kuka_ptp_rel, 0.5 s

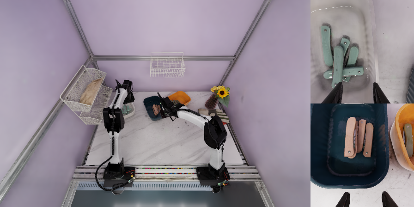R joints 40 114 93 -37 11 16, 403 -2 112, 50 19 -85, 36 -93 1, 42. L joints -3 132 126 -67 -8 -25, 519 305 111, 29 13 -95, 40 -92 0, 41. Camera -120 68 885, 63 0 -78, 0 -100 0

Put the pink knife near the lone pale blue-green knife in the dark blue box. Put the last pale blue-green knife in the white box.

END
